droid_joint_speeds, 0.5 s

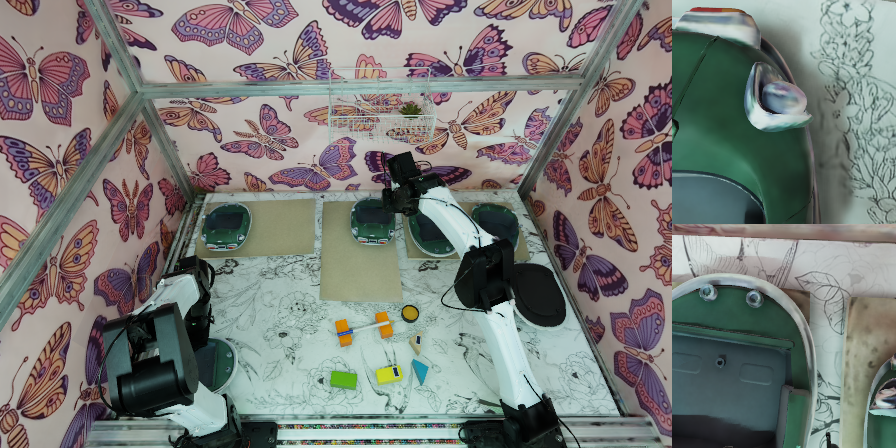R joints 22 146 142 -52 8 15, 588 -101 115, 57 8 -82, 7 -100 -5, 38. L joints 17 91 50 -51 -20 -82, 211 428 41, -13 32 -94, 98 17 -8, 44. Camera -116 61 883, 63 1 -77, -1 -100 -2

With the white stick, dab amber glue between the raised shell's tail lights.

[0.00, 0.01, 0.01, -0.01, 0.00, 0.00, 0.60, 0.00, 0.00, 0.00, 0.00, 0.00, 0.00, 1.00]
